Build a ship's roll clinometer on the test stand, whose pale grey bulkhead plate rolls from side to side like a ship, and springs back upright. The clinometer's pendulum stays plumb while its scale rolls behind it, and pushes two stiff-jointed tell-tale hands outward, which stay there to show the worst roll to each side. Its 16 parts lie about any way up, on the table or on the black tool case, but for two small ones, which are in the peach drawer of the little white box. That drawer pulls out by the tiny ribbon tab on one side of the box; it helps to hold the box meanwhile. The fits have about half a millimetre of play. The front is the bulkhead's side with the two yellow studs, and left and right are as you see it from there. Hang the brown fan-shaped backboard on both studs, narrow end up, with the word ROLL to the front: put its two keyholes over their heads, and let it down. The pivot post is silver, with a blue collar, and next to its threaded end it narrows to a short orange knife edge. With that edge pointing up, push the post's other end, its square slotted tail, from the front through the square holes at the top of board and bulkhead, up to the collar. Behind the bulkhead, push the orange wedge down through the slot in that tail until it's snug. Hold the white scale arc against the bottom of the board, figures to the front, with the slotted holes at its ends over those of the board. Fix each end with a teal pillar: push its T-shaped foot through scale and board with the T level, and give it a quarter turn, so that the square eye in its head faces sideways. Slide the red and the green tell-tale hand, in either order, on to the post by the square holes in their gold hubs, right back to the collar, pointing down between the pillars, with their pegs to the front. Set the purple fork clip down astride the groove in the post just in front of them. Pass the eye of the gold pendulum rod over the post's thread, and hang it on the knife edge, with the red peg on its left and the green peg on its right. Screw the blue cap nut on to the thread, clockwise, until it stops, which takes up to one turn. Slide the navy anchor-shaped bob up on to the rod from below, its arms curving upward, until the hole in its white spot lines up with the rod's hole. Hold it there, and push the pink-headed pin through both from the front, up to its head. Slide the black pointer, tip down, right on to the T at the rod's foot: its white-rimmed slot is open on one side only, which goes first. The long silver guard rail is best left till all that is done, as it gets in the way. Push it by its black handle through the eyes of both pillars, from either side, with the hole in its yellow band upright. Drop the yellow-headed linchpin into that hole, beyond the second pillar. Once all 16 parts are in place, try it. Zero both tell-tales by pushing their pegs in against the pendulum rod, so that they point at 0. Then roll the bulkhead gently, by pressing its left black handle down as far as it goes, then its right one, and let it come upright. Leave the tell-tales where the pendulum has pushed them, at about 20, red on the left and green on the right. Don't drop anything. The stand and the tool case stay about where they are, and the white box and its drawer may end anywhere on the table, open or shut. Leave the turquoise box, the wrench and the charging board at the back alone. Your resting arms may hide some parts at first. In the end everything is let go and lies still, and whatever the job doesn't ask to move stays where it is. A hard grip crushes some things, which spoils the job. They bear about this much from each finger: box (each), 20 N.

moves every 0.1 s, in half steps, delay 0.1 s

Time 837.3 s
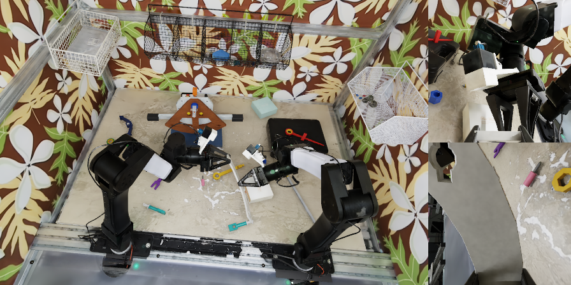C556 R527695340412543483532583546035 L518681356600499493493451413035

R500500502498502502511 L498504496
R498506496 L504496502
R496508494 L506490505
R498508494 L506490505
